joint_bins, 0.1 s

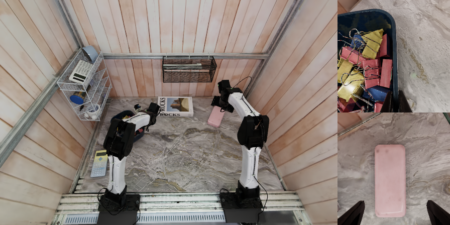R joints 5 128 118 -56 15 29, 531 -312 132, 39 -23 -89, -49 -87 1, 88. L joints -20 120 84 -33 -38 -48, 466 245 65, 47 49 -73, 61 -78 -13, 6. Camera -122 61 883, 63 -1 -78, -2 -100 0

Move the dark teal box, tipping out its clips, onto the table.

128 128 128 128 128 128 254 128 128 128 128 128 128 0
